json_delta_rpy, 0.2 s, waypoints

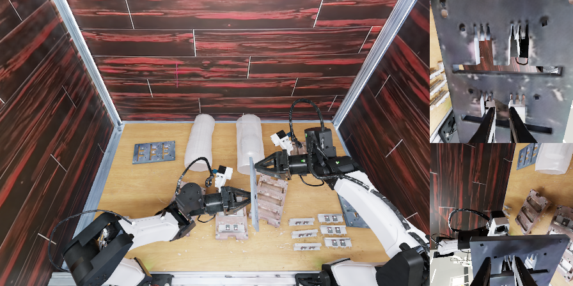R 277 -81 290, 14 93 -34, 20 -36 -91, 24. L 199 -48 244, 13 -99 6, -15 4 99, 13. Camera -111 57 890, 63 0 -78, 0 -100 -1

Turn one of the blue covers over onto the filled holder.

{"right": {"position": {"x": -7.0, "y": 0.7, "z": 12.6}, "rotation": {"roll": 1.4, "pitch": -1.6, "yaw": 0.5}}, "left": {"position": {"x": 10.1, "y": 9.5, "z": 31.9}, "rotation": {"roll": -6.8, "pitch": -3.7, "yaw": 5.2}, "grip": 0.00}}
